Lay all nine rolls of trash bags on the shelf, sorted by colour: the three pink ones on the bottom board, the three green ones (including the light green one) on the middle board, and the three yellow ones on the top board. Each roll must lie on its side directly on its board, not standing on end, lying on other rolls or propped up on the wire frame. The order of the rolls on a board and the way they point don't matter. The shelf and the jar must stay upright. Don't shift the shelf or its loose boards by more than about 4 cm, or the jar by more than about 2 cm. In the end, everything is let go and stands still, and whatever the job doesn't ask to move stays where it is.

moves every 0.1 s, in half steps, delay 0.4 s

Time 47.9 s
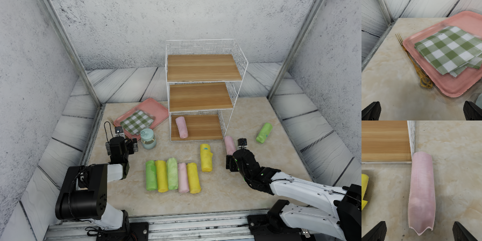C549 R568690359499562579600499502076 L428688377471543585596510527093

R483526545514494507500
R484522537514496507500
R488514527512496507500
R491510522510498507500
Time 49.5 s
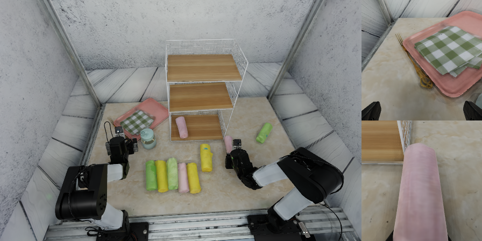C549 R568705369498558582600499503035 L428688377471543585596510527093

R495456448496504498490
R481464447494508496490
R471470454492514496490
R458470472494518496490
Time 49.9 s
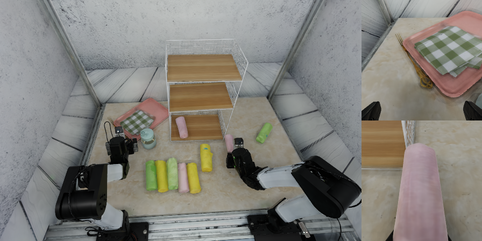C549 R566697366496556583600500505035 L428688377471543585596510527093

R453462487498522498490
R452464497500524496490
R458468504500524496490
R478476503500522496490
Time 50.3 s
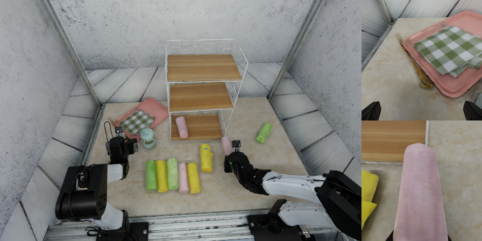C549 R558691359494558581600500507035 L428688377471543585596510527093

R488476507502522496490
R490478507502518494490
R483478511504516494490
R485476511504514496490
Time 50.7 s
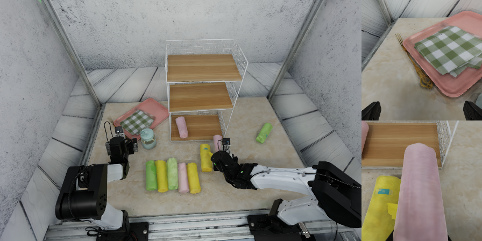C549 R547687359499559581600500501035 L428688377471543585596510527093

R494478508504512496490
R498480506504510496490
R496480506504510496490
R494480506504510496490
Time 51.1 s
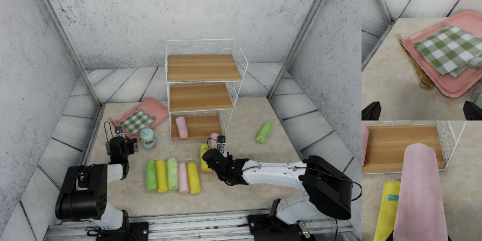C549 R543686361504560580600499496035 L428688377471543585596510527093

R492480508504508496490
R492480508504508496490
R498482506504508496490
R502482502506508496490
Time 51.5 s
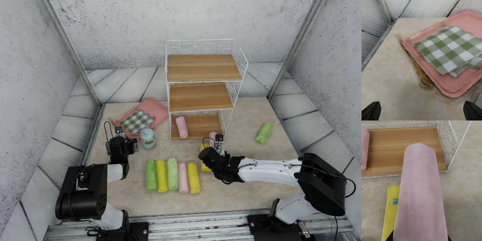C549 R542685361505560580600499494035 L428688377471543585596510527093

R506484500506506494490
R506484500506506494490
R506484500504506494490
R506486500504506496490
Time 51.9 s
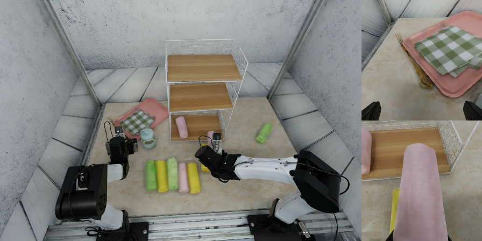C549 R540684362506560580600500493035 L428688377471543585596510527093

R506488502504504496490
R506492500
R504496500
hold
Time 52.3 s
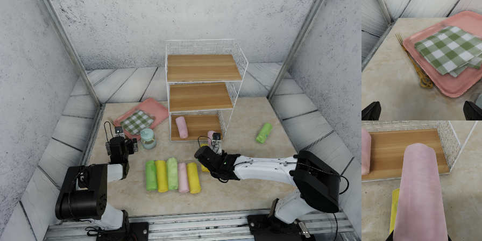C549 R540683362508559580600499491035 L428688377471543585596510527093

hold
R498496500
R498496500
R498498500
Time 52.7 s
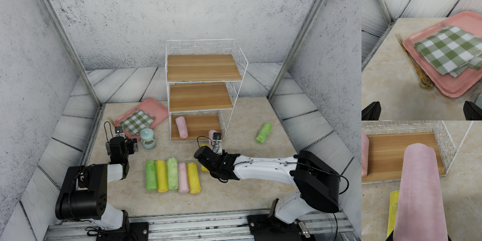C549 R541683362510558581599497490035 L428688377471543585596510527093

hold
R499502518
R502508536500502502490
R505514560
R506524578
R503528586500498502490
R495528588
R489526590500494504490
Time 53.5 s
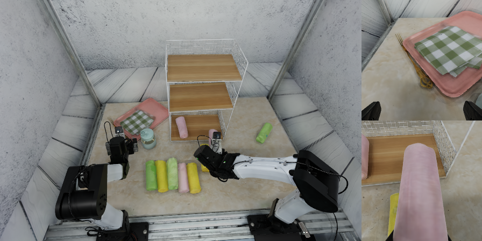C549 R541683366512557582599497488035 L428688377471543585596510527093

R489524592502492506490
R491524592502492506490
R493526588500490506490
R491526586500490506490
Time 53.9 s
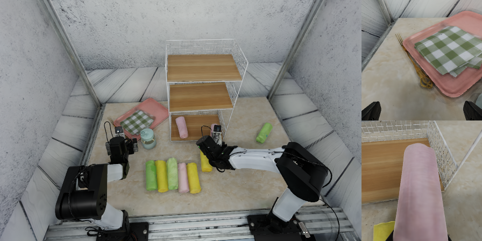C549 R544687379516557581599495484035 L428688377471543585596510527093

R491526584500490506490
R492528576500490506490
R492530566500490504490
R492524544500490504490
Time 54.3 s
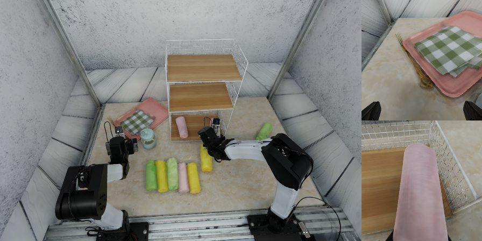C549 R545691392516557581599496484035 L428688377471543585596510527093

R492524536500490504490
R492522532500492506490
R492522534502492506490
R494524530500494506490
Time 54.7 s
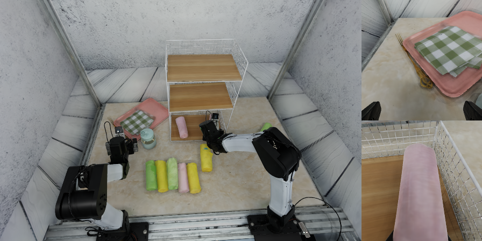C549 R546695401515557581599496484035 L428688377471543585596510527093

R495524524500494504490
R495522522500494504490
R495518520502494506490
R495520518500494506490
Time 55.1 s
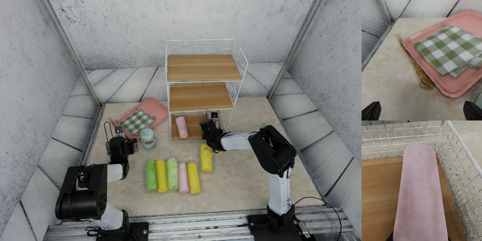C549 R546697405515557581599496485035 L428688377471543585596510527093

R497522518500494506490
R495520518500494504490
R495518514500494504524
R495512512502494504524
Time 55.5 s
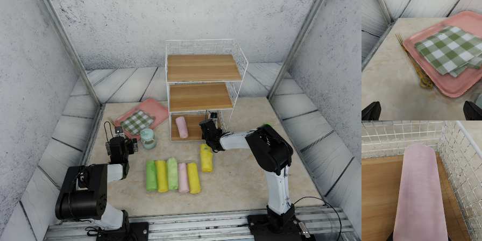C549 R546699406514557581599496485035 L428688377471543585596510527093

R495508512502494506521
R497510510500494504500
R498514508498494504500
R500516504498496502500
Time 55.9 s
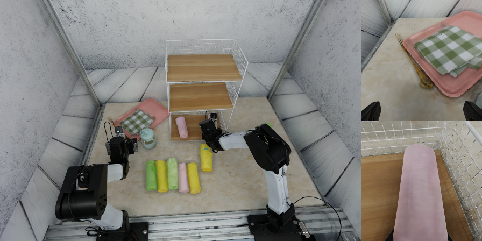C549 R546701407514557581599496485047 L428688377471543585596510527093

R498514502
R498508498
R498506498
R500506496
